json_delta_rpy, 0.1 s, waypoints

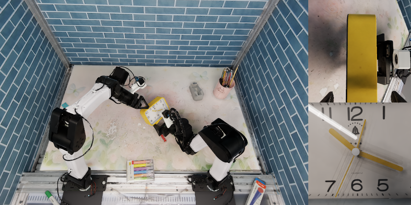R 314 -53 59, 68 66 -32, 70 -72 -1, 86. L 340 37 163, -7 -73 -68, -55 -54 64, 69. Camera -98 -5 909, 52 -2 -85, 0 -100 2

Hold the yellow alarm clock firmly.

{"right": {"position": {"x": 0.0, "y": 0.0, "z": -0.4}, "rotation": {"roll": -0.4, "pitch": 0.5, "yaw": 0.0}, "grip": 0.73}, "left": {"position": {"x": -6.0, "y": -24.0, "z": -28.0}, "rotation": {"roll": 1.0, "pitch": 1.1, "yaw": 0.5}, "grip": 0.70}}
